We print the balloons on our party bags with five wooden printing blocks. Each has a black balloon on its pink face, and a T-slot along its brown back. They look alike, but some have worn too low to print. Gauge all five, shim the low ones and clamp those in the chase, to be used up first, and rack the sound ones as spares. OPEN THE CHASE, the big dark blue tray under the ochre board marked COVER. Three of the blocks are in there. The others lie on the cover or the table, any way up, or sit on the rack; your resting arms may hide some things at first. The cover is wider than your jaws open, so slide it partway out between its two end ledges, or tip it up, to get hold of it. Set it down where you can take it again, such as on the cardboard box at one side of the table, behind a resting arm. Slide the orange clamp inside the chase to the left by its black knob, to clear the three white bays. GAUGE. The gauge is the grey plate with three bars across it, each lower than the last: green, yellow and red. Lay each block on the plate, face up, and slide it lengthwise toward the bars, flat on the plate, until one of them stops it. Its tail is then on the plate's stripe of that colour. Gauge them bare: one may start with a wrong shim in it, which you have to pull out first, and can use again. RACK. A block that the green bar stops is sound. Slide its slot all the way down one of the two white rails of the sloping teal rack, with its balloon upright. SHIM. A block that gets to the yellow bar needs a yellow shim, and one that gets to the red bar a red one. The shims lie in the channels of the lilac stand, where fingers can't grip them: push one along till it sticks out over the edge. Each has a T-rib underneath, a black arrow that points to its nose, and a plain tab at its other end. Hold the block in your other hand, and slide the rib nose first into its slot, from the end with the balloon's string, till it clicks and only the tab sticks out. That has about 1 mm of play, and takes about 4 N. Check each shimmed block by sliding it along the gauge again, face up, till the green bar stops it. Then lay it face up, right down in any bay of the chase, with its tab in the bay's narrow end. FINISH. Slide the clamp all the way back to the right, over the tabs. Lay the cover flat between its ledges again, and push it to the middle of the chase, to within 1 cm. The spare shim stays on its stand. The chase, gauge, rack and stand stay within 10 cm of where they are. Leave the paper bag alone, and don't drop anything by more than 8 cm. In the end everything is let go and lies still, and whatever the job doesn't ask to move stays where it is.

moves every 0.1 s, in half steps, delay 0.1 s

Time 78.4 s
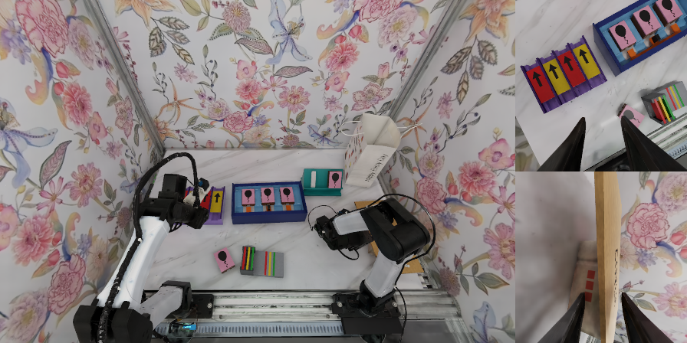C550 R609708341591533523534406501050 L446675345524587542589498454049

R474494493
R457490488
R447486484
R447484478
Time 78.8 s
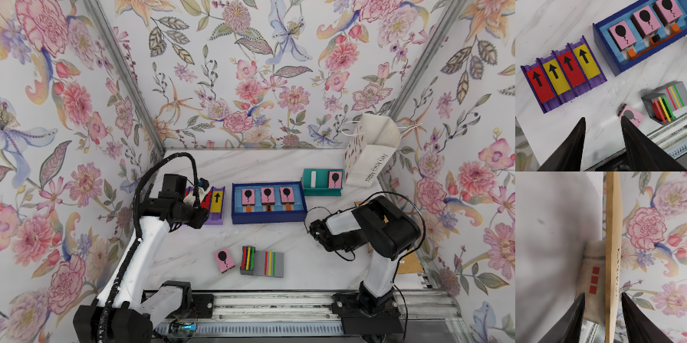C550 R603708340591533525534406502050 L446675345524587542589498454049

R452482472500508500500
R465482473499510499500
R475482477499510499500
R489484482497508497500
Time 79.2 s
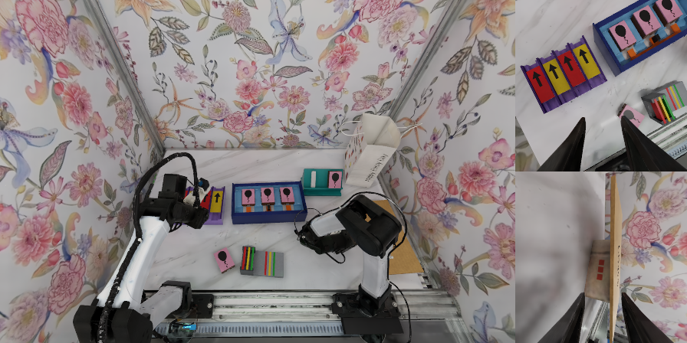C550 R594707338590534526535406501050 L446675345524587542589498454049

R498486487497506497500
R500464492503506503500
R497440494509504508500
R486404498519504520480
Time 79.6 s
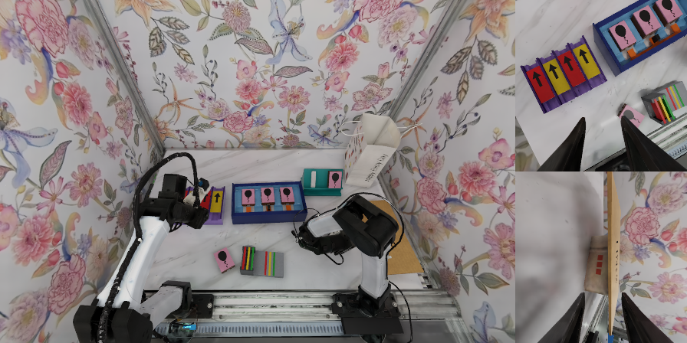C550 R594706337591534524535406499050 L446675345524587542589498454049

R476376502525504532480
R433392520518510549489
R395422534507516561500
R365456544494516568500
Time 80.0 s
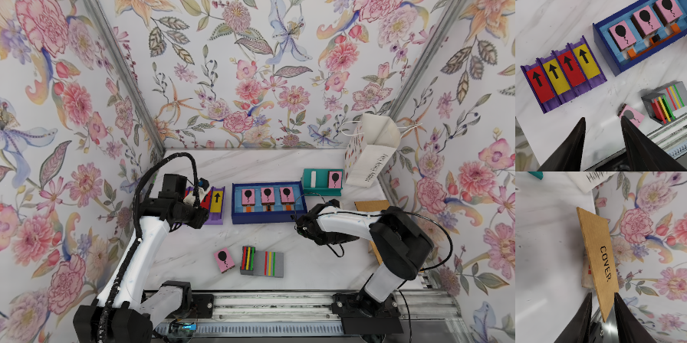C550 R585690340582549529555418483030 L446675345524587542589498454049

R353478541484512570500
R350488539476504568500
R344492539475496569500
R339496542479488573500
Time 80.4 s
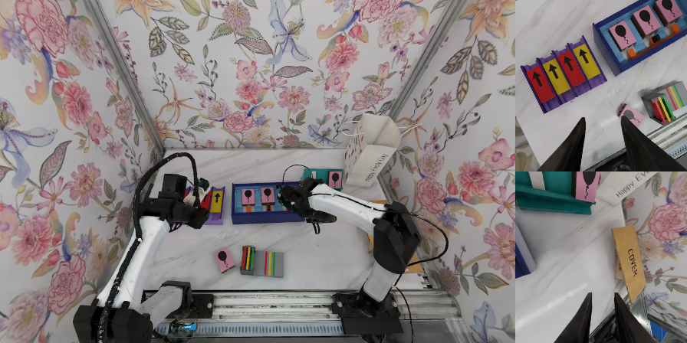C550 R561685351559577524580445478030 L446675345524587542589498454049

R335500546483482577500
R327502552489474580500
R316502561496468584500
R321500564502464581500
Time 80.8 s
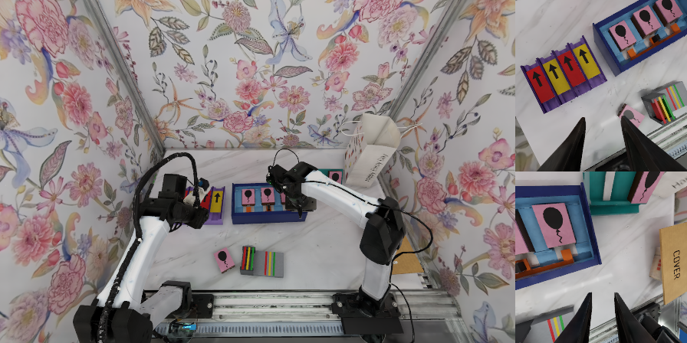C550 R537685358527594521596476486030 L446675345524587542589498454049

R326496565506462579500
R351488559510466569500
R372482553514470559500
R410476542513478542500
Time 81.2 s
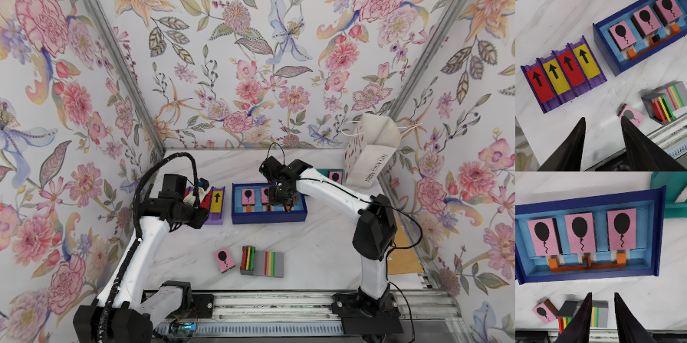C550 R515688363493598520600508499030 L446675345524587542589498454049

R441476535512484528500
R461478527511488518500
R471478525511492515500
R476476526510494512500
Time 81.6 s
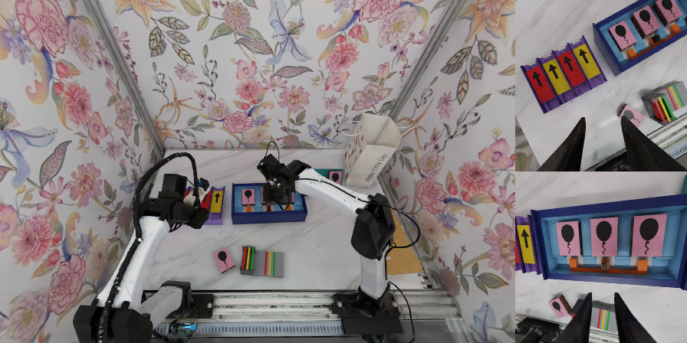C550 R509687365482596520598518504030 L446675345524587542589498454049

R478478526510494512500
R483480522509494508500
R491488516506496505500
R496494507
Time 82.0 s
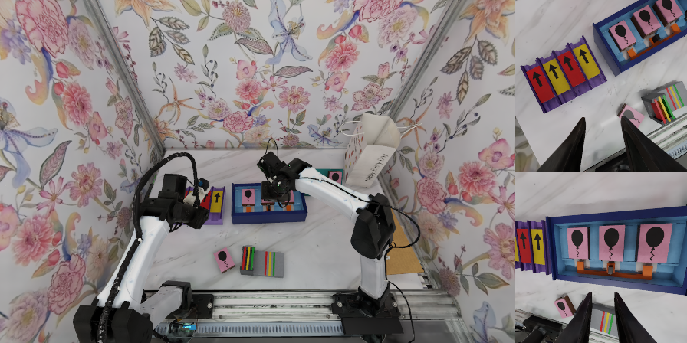C550 R506685368477594523597522507030 L446675345524587542589498454049

hold
hold
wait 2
R503524503493502493500
R503544506487500488500
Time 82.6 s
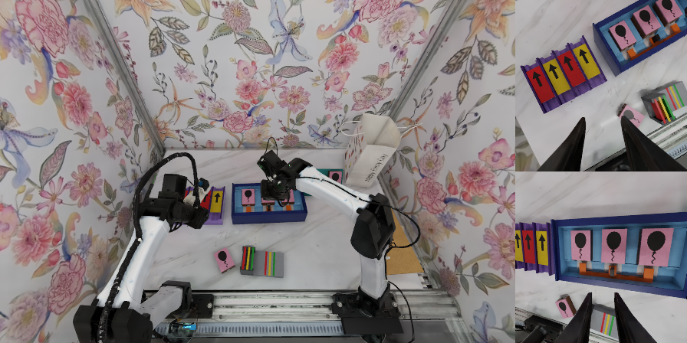C550 R505685368476594524597523509030 L446675345524587542589498454049

R506570508478500483500
R510586504472500477500
R513574498474500478500
R512558492477498481500
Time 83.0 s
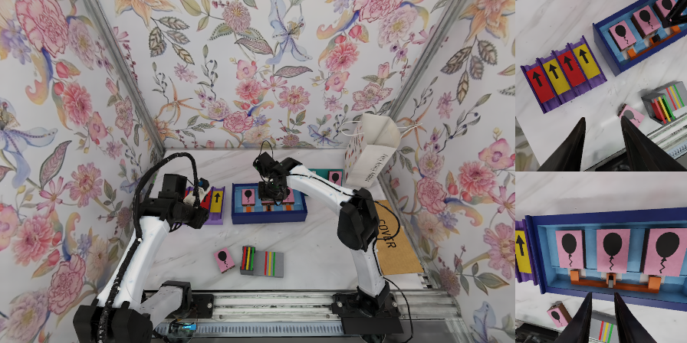C550 R505695372483597516598516506030 L446675345524587542589498454049

R515528487484498488500
R512508487491498492500
R512506487494500495500
R508514488496500496500
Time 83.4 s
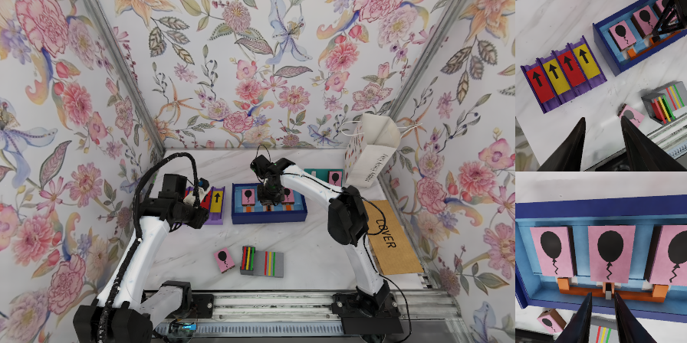C550 R505701372487599510599512506030 L446675345524587542589498454049

R508524488496500496500
R508534488496500496500
R509538490494500495500
R508534491496500496500
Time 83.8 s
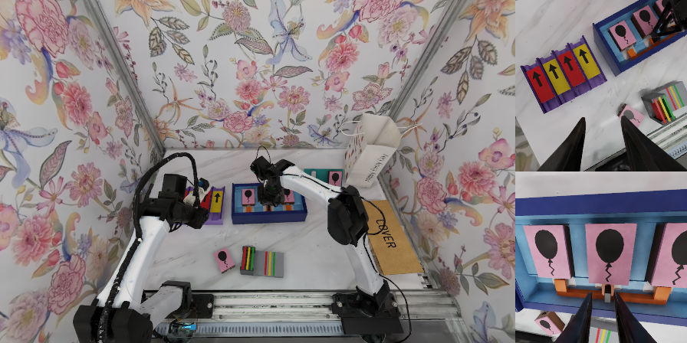C550 R505703372488599509599512506030 L446675345524587542589498454049

R505526491
R509522490496500496500
R509516490496500496500
R508516488496500496500
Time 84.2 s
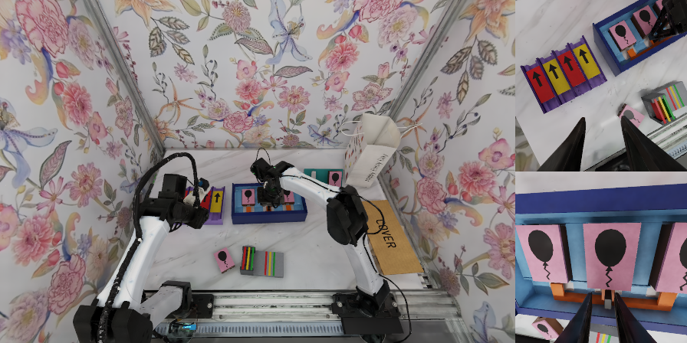C550 R505705372487599510599512506030 L446675345524587542589498454049

R509516487494500495500
R511516485494500495500
R509512490496500496500
R508510491496500496500
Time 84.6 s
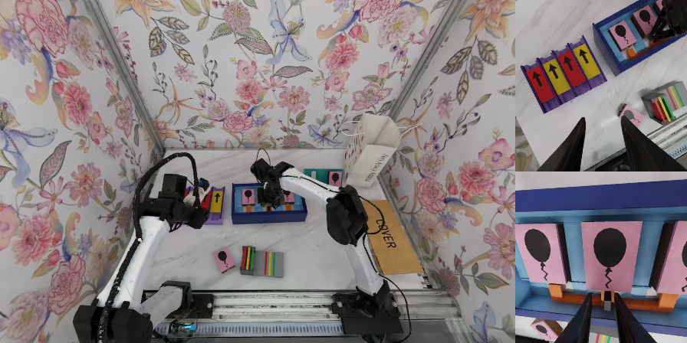C550 R506706371488599509599511506030 L446675345524587542589498454049

R505504494
R503502497
R501500496
R491500498499500499482
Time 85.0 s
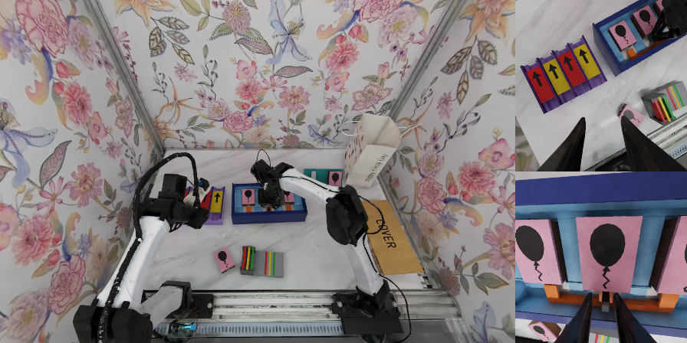C550 R506707371489599508599511506030 L446675345524587542589498454049

R480500498499500499483
R463498499500500500491
R448492501
R438490500
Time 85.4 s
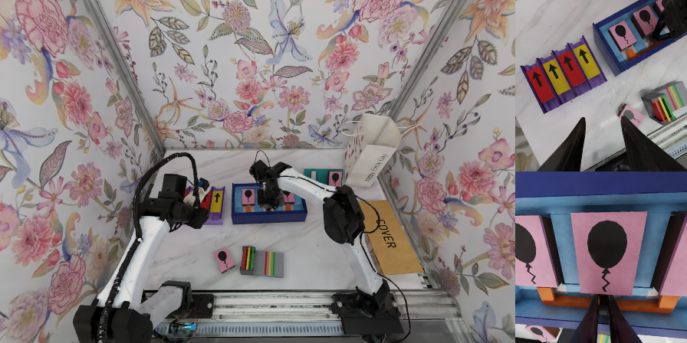C550 R505708370491599505599508506013 L446675345524587542589498454049

R436490498504502504500
R449490499504504504500
R459490500504504504500
R472490501504504504500
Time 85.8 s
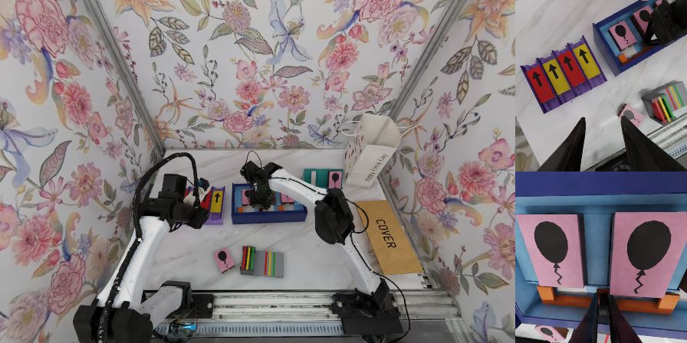C550 R498708370491599505599509507013 L446675345524587542589498454049

R479490502504504504500
R482490502504502504500
R482490502
R482490502
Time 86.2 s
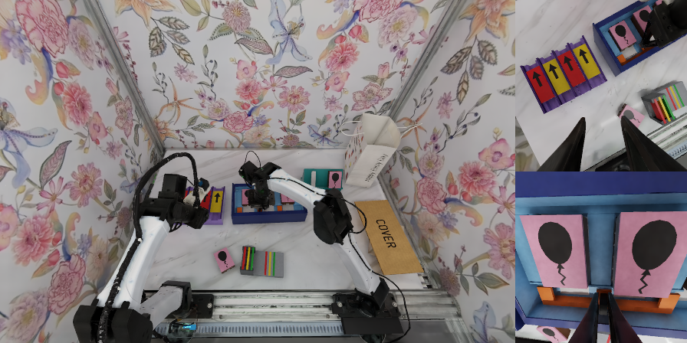C550 R497708370491599505599508506013 L446675345524587542589498454049

R482490502
R482490502
R485490502
R489492503
